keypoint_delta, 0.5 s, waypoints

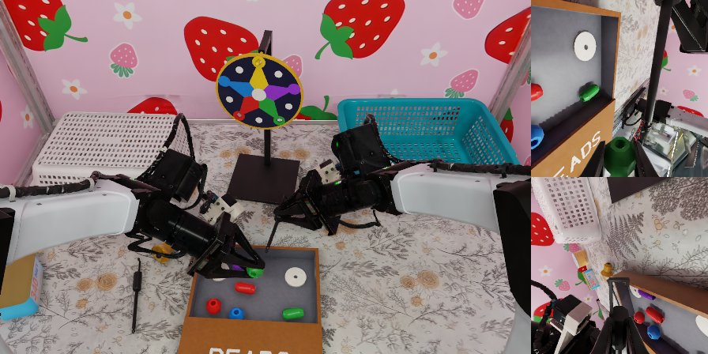R 31 594 473, -79 59 18, 53 80 -29, 14. L -24 588 359, 83 53 -18, 54 -84 6, 26. Camera 714, 0 73 69, 100 0 0

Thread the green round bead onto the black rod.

R500500500508511496492489504 L501490503500494499511486503
